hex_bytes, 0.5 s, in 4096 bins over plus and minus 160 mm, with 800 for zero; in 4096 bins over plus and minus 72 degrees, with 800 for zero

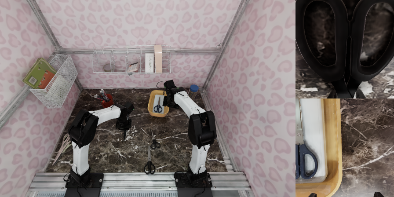R 156 746 557, 7 93 37, 98 1 -22, 56. L -170 869 428, 0 100 -4, 100 0 2, 18. Camera 885, -1 77 64, 100 1 0

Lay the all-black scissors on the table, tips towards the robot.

8008008008008008005CF80A802808805806809FFF
